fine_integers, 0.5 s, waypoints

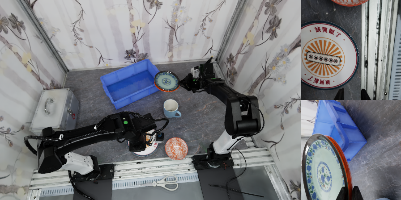R 413 -196 162, 53 61 -58, -19 -58 -79, 9. L 72 50 151, -1 -19 -98, -100 3 1, 21. Camera -187 17 913, 56 -3 -83, -9 -100 -2
41323,-19570,16194,-21808,5275,-5283,945,7236,4988,15124,20909,-21466,1915,2110

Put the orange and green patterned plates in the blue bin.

51234,-44,17192,-21109,1805,-4078,0,7231,5006,15120,20912,-21468,1905,2018
